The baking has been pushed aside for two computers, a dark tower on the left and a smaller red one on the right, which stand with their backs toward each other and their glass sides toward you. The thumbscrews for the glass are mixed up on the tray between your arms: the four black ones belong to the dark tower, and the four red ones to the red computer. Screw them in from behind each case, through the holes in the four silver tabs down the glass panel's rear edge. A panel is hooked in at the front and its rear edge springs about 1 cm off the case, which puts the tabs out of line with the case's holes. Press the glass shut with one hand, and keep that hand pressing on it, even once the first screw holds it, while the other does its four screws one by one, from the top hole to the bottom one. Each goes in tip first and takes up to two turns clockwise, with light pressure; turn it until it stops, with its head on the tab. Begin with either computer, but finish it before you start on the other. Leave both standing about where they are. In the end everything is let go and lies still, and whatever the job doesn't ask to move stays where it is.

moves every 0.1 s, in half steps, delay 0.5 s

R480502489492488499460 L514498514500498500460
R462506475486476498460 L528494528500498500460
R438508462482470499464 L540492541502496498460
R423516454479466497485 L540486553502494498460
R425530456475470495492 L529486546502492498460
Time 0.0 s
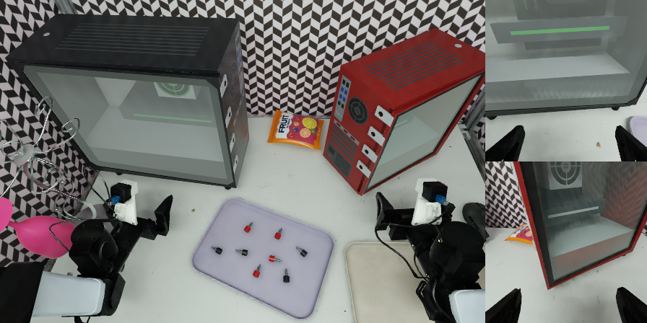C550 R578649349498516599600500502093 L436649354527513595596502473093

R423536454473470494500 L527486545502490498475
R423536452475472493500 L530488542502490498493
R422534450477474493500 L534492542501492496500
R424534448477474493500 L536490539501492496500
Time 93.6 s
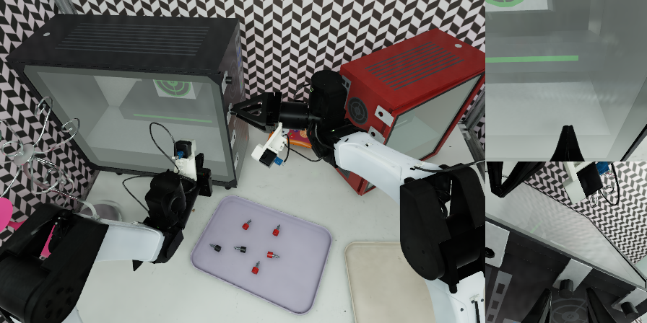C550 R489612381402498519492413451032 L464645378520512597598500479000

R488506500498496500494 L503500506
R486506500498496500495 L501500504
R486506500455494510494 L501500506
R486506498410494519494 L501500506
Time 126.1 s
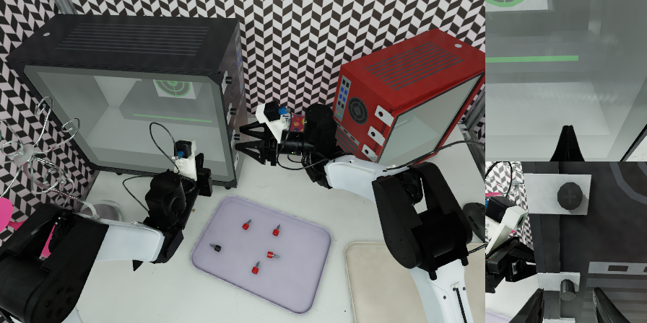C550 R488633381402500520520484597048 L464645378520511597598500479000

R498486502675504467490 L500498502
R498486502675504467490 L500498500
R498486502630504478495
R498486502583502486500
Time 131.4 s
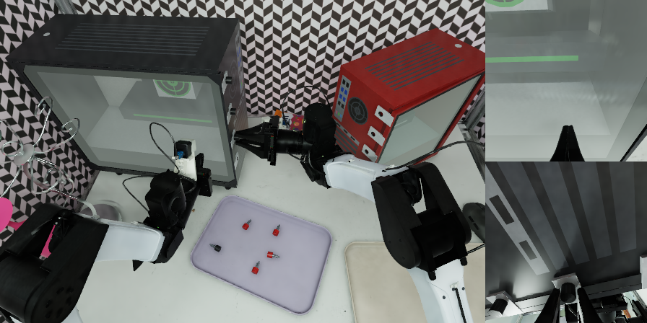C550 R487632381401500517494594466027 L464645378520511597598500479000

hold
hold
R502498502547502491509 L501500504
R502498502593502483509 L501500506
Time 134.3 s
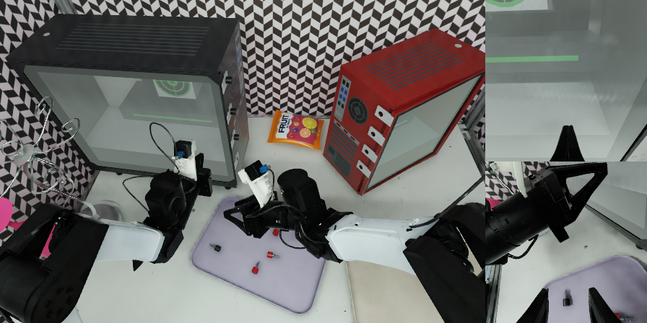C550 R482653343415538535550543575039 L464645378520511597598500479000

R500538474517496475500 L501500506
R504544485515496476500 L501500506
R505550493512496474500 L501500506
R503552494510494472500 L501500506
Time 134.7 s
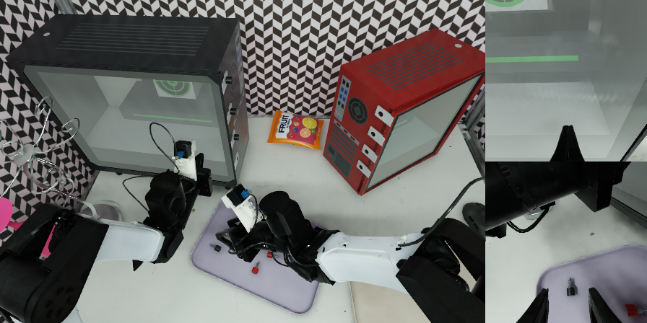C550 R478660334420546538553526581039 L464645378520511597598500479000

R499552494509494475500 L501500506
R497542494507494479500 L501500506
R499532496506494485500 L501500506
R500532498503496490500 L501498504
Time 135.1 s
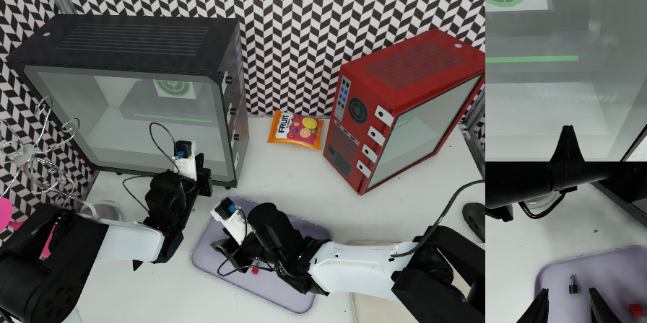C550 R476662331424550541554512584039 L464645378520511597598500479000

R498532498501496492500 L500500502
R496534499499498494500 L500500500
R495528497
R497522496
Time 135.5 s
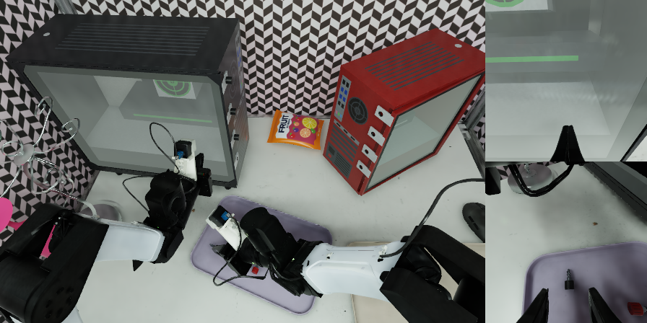C550 R475667331429556543553502585039 L464645378520511597598500479000

R495514497
R495512497
R495512497
R497512496
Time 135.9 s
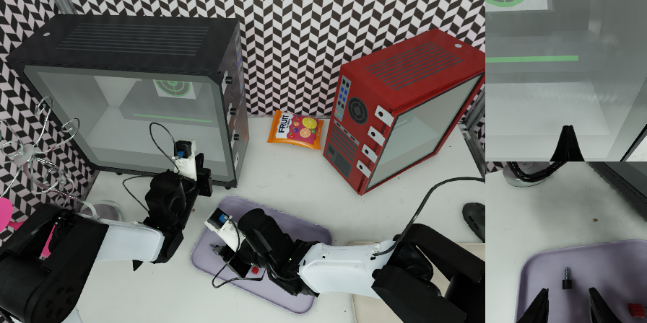C550 R475670331431558543552500585039 L464645378520511597598500479000

R497510496
R498504498
R496500499
hold
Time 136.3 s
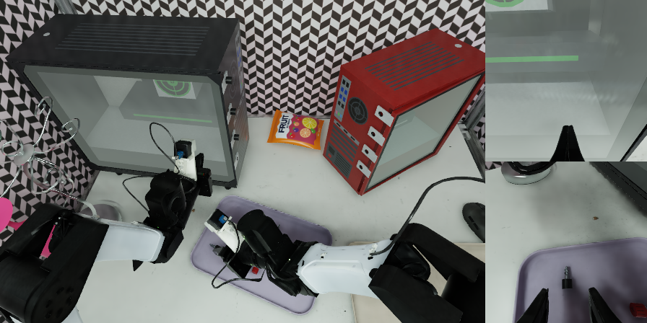C550 R475670331431558543553500585039 L464645378520511597598500479000

hold
hold
hold
hold
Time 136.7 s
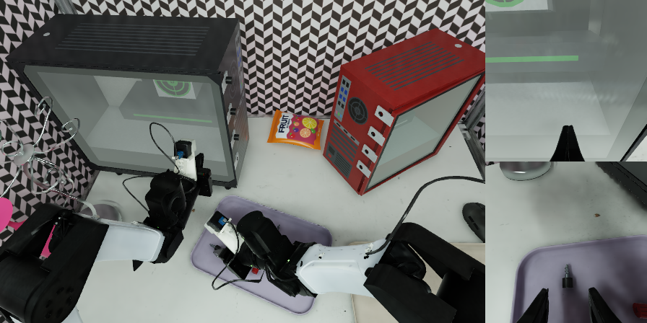C550 R475672331431559542552499585039 L464645378520511597598500479000

R493510505 L501498504
R485518508500498500500 L501500504
R483520508 L501500506
R487518506 L501498506
R488512504 L501500506
R490510503500496502500 L501500506
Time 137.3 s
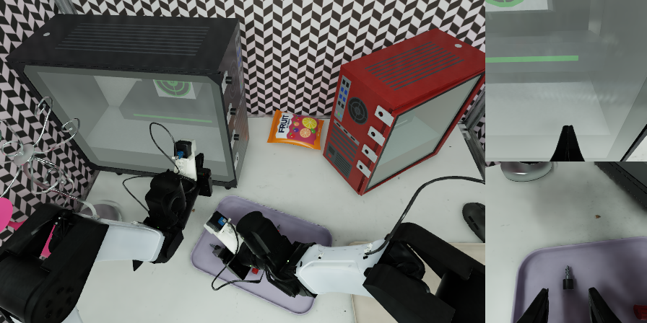C550 R475672331431558543552499585039 L464645378520511597598500479000

R490510503 L501500506
R492510503 L501500506
R494508503 L501498504
R494508503 L500498500
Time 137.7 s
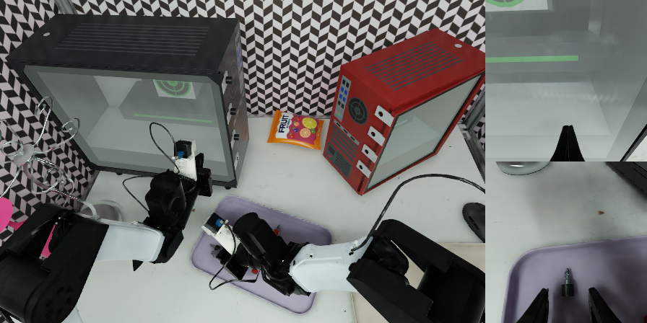C550 R473676332431559542552499586039 L464645378520511597598500479000

R496504503
hold
hold
hold
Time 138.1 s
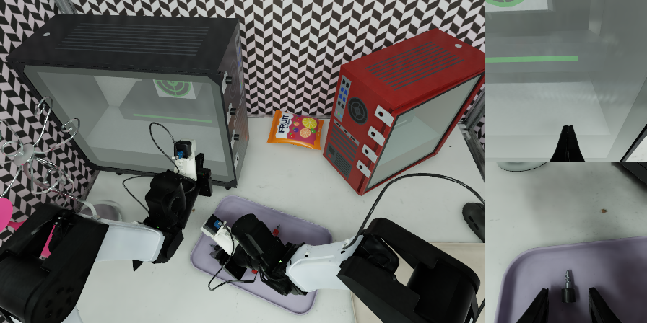C550 R472679333431559542551499586039 L464645378520511597598500479000

hold
hold
hold
hold
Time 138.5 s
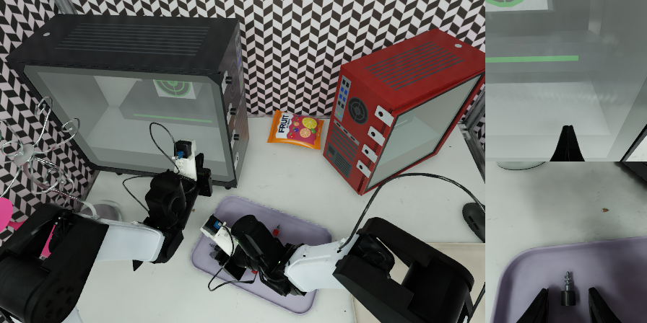C550 R472679333431559541551499586039 L464645378520511597598500479000

hold
R500500500500500500470
R500500500500500500470
R500500500500500500485
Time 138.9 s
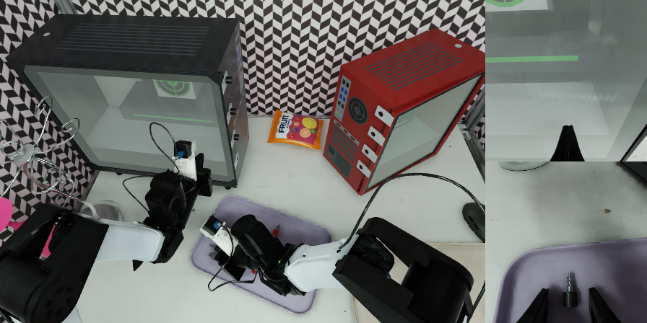C550 R471679332430559541550500587039 L464645378520511597598500479000

hold
hold
hold
R500500500500500500504
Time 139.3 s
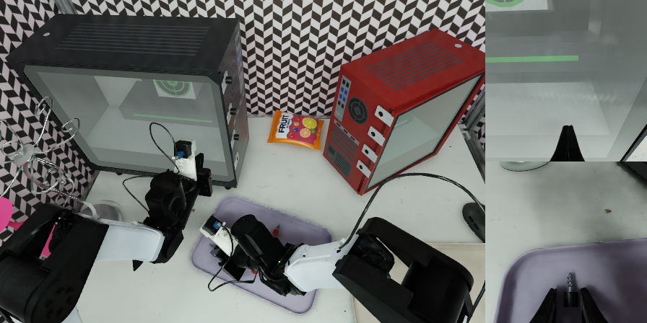C550 R471679332430559540550500587018 L464645378520511597598500479000

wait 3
R504480499 L501500504
R508460497 L501500506
R514440500514494500500 L501498506
R521422505530488498500 L501500506
R529416520542486498500 L501500506
R539426531548484495500 L501500506
R542440543552484495500 L501500506
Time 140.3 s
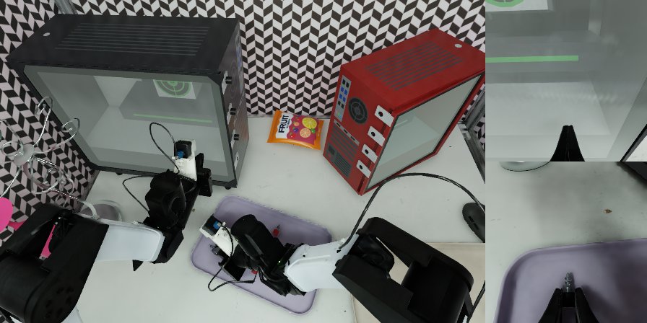C550 R471679332430559540550500587013 L464645378520511597598500479000

R545448546553484492500 L501498506
R541448547555482492500 L501500506
R539442547556482494500 L501500506
R537442547558482494500 L501500506
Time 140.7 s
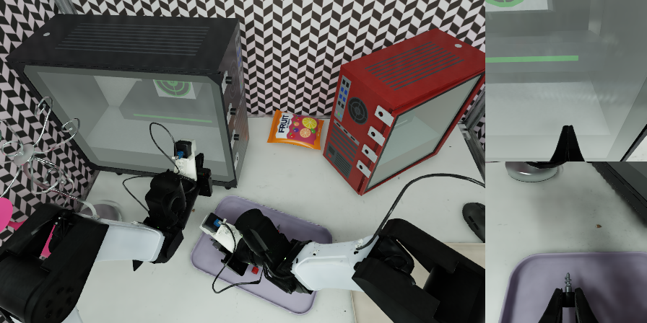C550 R473671334428554544545488589013 L464645378520511597598500479000

R537446547557484492500 L501500506
R537452547557486490500 L501500506
R537460545557488488500 L501500506
R537468545555488486500 L501498506
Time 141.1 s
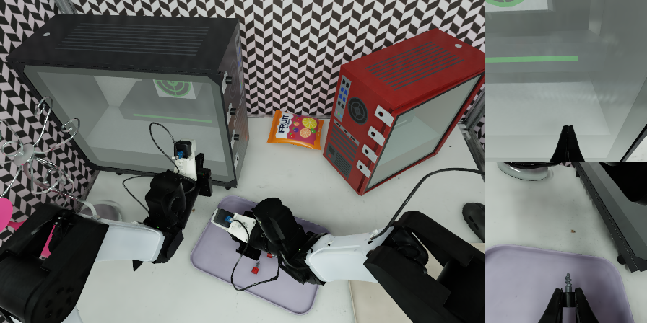C550 R480668343428548551538466586013 L464645378520511597598500479000

R537480545552490485500 L501500506
R537486545552492483500 L501500506
R535480550552492483500 L501500506
R532470552554494482500 L501500506
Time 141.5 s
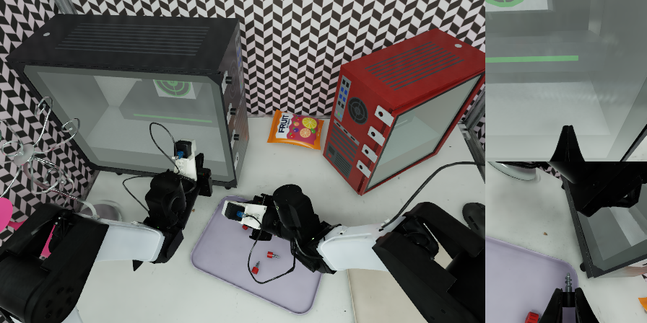C550 R487661352426536558531442575013 L464645378520511597598500479000

R530462556556496484500 L501500506
R526462559556498484500 L501500506
R526468557554498482500 L501500506
R517476538538498486500 L501498506
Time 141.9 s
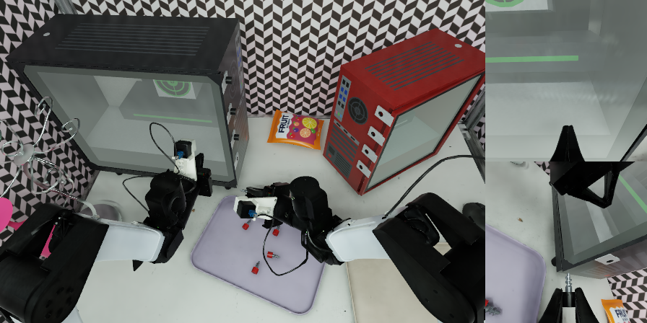C550 R493659360427527563523423560013 L464645378520511597598500479000

R501476532537500487500 L501500506
R488478528535500487500 L501500506
R484482531533502487500 L501500506
R481490521531504488500 L501498506
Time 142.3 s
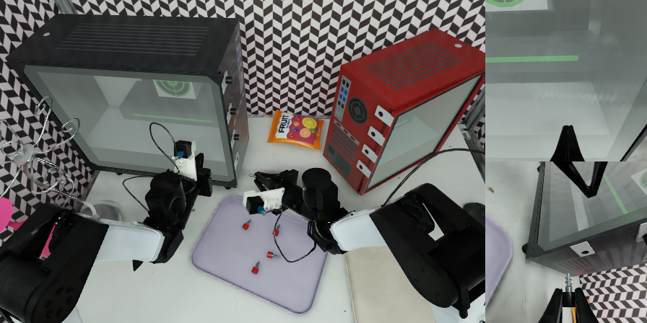C550 R498656370428516567515409538013 L464645378520511597598500479000

R479492511529506488500 L501500506
R477494505527506488500 L501498506
R478492503525506490500 L501500506
R486490504517506494500 L501500506
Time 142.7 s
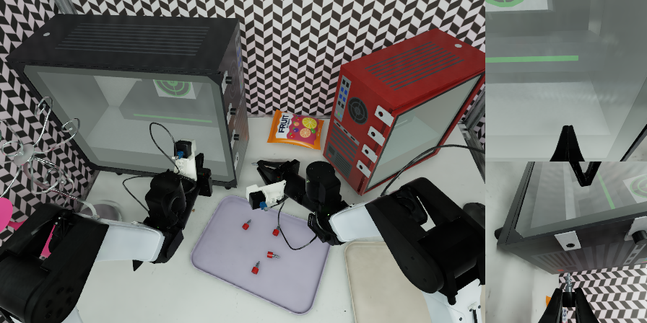C550 R500653377429509569508402520013 L464645378520511597598500479000

R491490505512508496500 L501498504
R489490506506506499500 L500500502
R487492506504506501500 L500500500
R489496506
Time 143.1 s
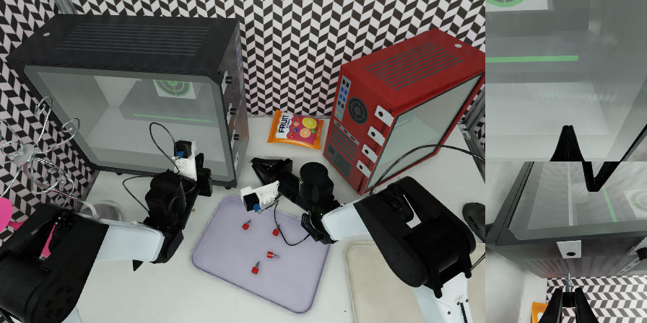C550 R496654378428504570501400507013 L464645378520511597598500479000

R494502503
hold
hold
hold
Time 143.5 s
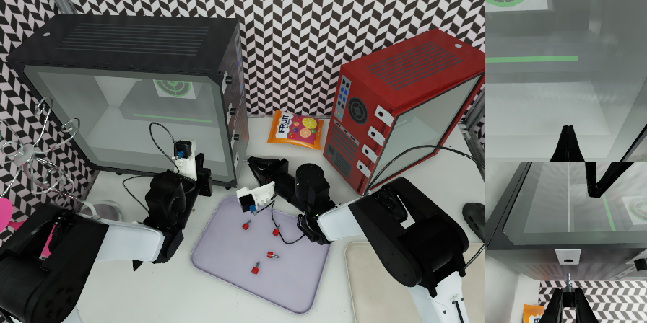C550 R494652379429501570499400501013 L464645378520511597598500479000

hold
hold
hold
hold
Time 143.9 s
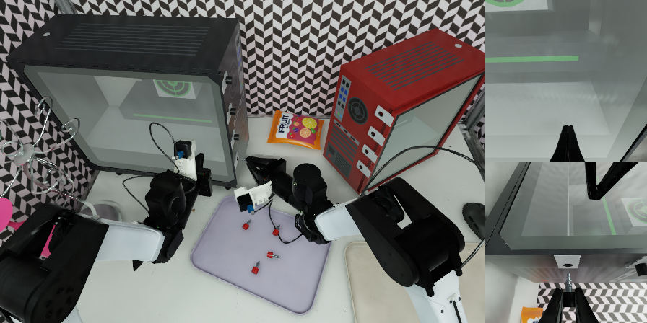C550 R493653379429501571499400501013 L464645378520511597598500479000

hold
hold
hold
R498500500
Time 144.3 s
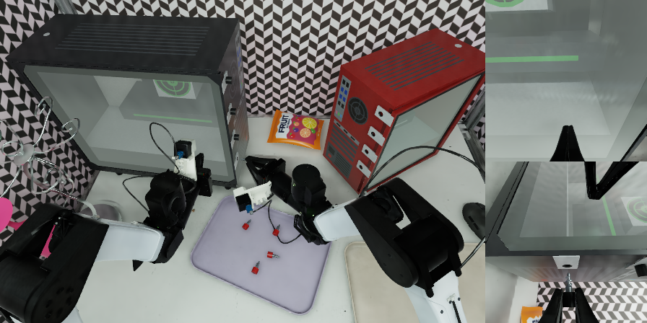C550 R493652379430501572499400500013 L464645378520511597598500479000

R494502501
R492502501
R492502501
R492500501
R494500501
R496498503
R496500503
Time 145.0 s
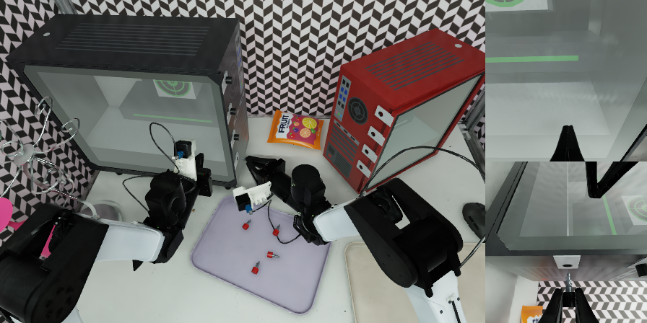C550 R493653379431501572499400500013 L464645378520511597598500479000

hold
hold
hold
hold
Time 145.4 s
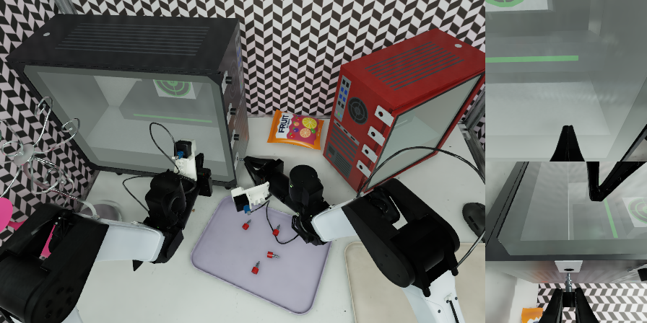C550 R492653379431500572499400500013 L464645378520511597598500479000

R498502500
R496502501
hold
hold
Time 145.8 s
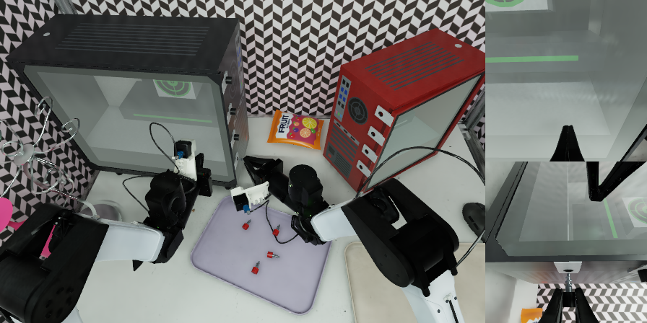C550 R492653380431500572500400500013 L464645378520511597598500479000

R500504500
hold
hold
hold
hold
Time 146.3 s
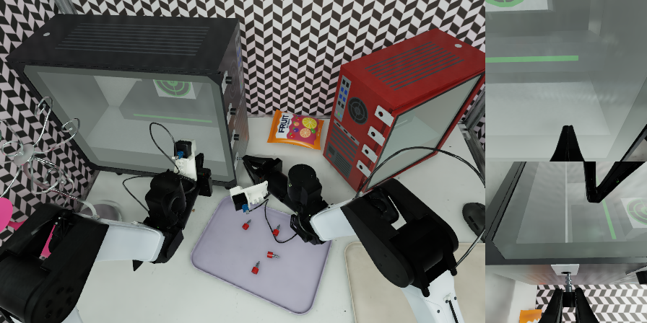C550 R491652380431500572500400500013 L464645378520511597598500479000

hold
R500500500 L501500504
R498500500 L501500506
R496498501 L501498506
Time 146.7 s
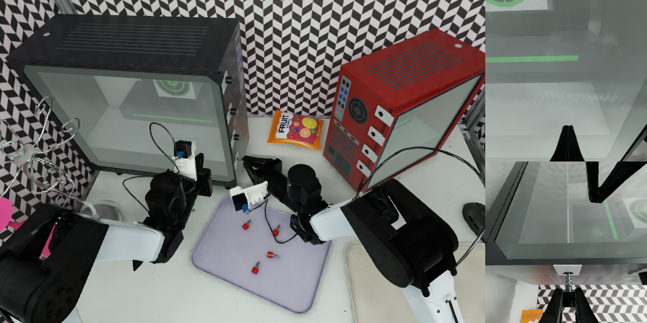C550 R491653380431501572500400501013 L464645378520511597598500479000

R494498501 L501500506
R494498501 L501500506
R494498501 L501500506
R494500501 L501498506
R494500501 L501500506
R492500501 L501500504
R492500501 L500500500
R494500501
hold
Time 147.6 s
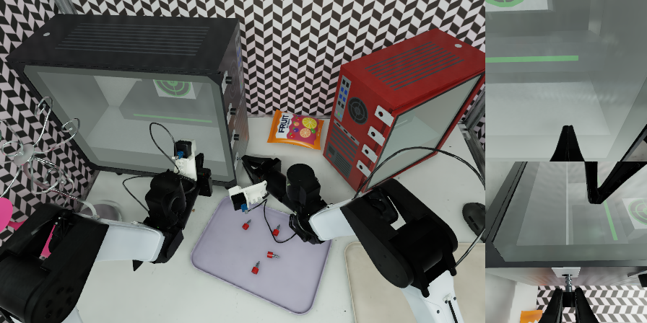C550 R490652380431501572500400500013 L464645378520511597598500479000

hold
hold
R494500499
R488500498
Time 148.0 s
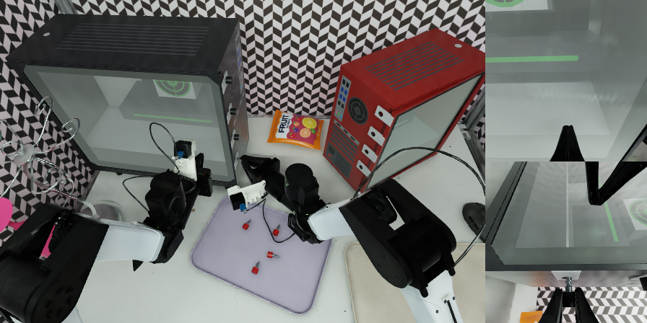C550 R490652380431501572500400501013 L464645378520511597598500479000

R484500498
R482498501
R486498500
R492498497
R494498497
R494498497
R494498497
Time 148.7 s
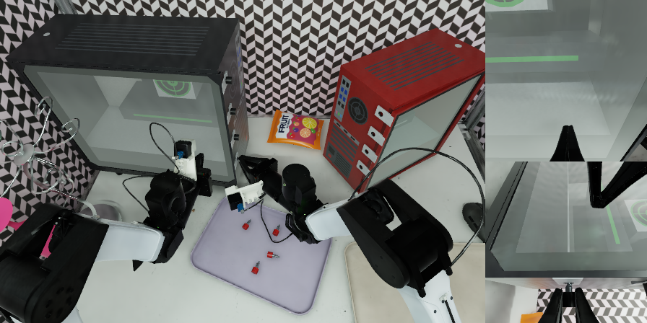C550 R488653380431501572500400501013 L464645378520511597598500479000

R494498497
R494498497
R494498497
R494498497
R494498497
R494498497
R494498497
R494498497
R498498498 L501500504
R500498500 L501500506
R500498500500498498516 L501500506
R500498500500500498516 L501500506
R500496500500500500511 L501500506
R500488500 L501500506
R500488500 L501498506
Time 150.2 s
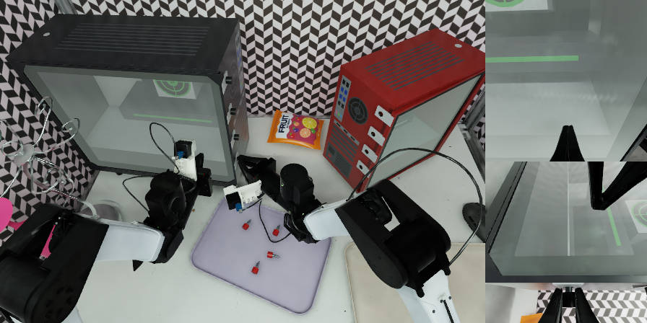C550 R488653381431501573500400501013 L464645378520511597598500479000

R500488500 L501498506
R510488497504498501528 L501500506
R516488496504498501528 L501500506
R518488496504498501515 L501498506
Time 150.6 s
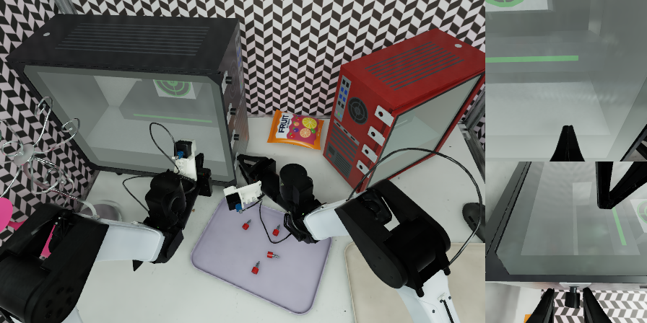C550 R488654381432503573498400503028 L464645378520511597598500479000

R524490501510488497500 L501500506
R531494502517476492500 L501500506
R529496502525464488500 L501500506
R527496504530458486500 L501498506
R521506503532456485500 L501500506
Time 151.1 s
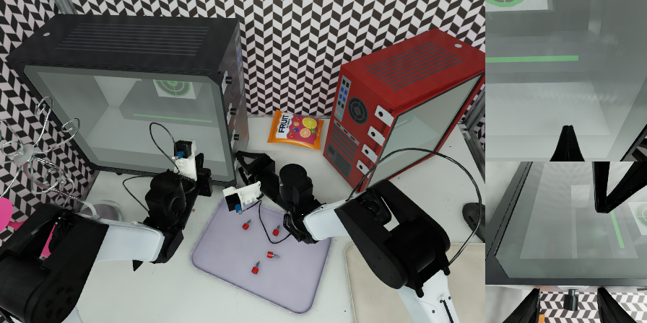C550 R487654380430502572499400502056 L464645378520511597598500479000

R514518496530454482500 L501500506
R511524492528452482500 L501500506
R511526492527452480500 L501498506
R514530496525454480500 L501500506
